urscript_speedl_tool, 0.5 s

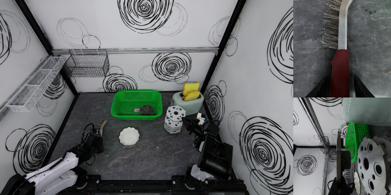R 225 711 461, -67 2 74, 3 100 0, 6. L -329 860 358, -6 82 57, 99 -2 14, 46. Camera 882, -1 74 67, 100 1 0

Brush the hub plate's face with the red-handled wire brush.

speedl(in_tool([0.000, 0.000, 0.000, 0.00, 0.01, 0.01]), a=5) # right
rq_move(255) # right
speedl(in_tool([0.001, -0.004, -0.015, 0.02, -0.04, 0.01]), a=5) # left
rq_move(121) # left
